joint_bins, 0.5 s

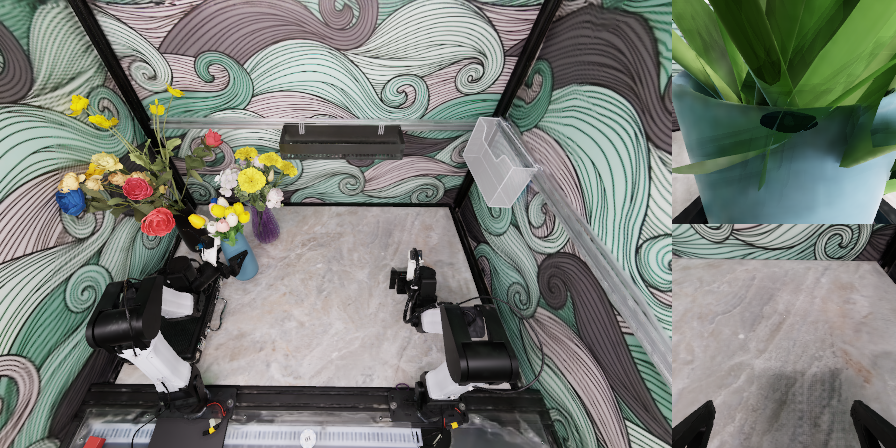R joints 2 89 21 39 2 0, 377 -299 70, 89 -1 -46, 0 -100 1, 94. L joints 11 100 28 64 40 3, 412 273 139, 87 -49 -10, -49 -87 4, 85. Camera -128 -65 886, 66 1 -75, 1 -100 0

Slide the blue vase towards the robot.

142 90 120 113 111 127 255 101 125 123 129 148 128 190
